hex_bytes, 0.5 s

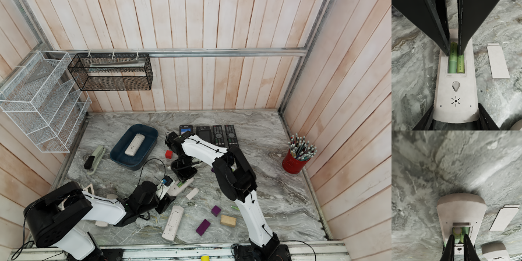R -67 854 432, -13 98 -16, 70 -3 -71, 12. L -121 877 376, 56 63 54, 69 0 -72, 48. Camera 891, -1 77 64, 100 1 0

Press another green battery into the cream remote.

7F07F77F87FB8017E6DC18008008008008008008DA
